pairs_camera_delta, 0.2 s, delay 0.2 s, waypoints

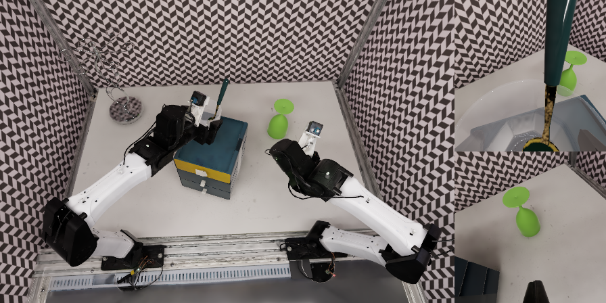R 204 -15 827, 14 -45 88, 93 36 4, 0. L -58 -108 851, 54 -48 69, 82 50 -29, 79. Camera 971, 0 -50 -87

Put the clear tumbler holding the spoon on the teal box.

R: position x=+0 y=+1 z=+0 rotation rx=+0.1 ry=+0.3 rz=+0.2 grip=+1 | L: position x=-2 y=+2 z=+8 rotation rx=+1.2 ry=+0.8 rz=+0.1 grip=-6
